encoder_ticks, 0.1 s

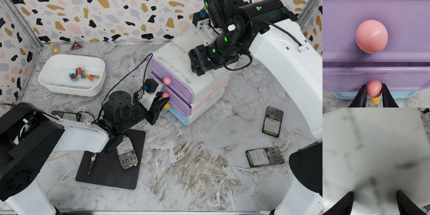R joints 25 111 116 -70 0 0, 411 -111 242, 39 19 -90, 43 -90 0, 64. L joints -34 108 41 53 13 3, 377 5 116, 66 -71 -23, -73 -68 0, 22. Camera 7 -5 697, 50 3 -87, 3 -100 -2
2333,3309,3371,1250,2043,2044,64,1660,3282,2510,2653,2200,2087,22

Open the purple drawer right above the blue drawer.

2331,3319,3377,1234,2042,2043,64,1682,3190,2408,2621,2223,2100,8
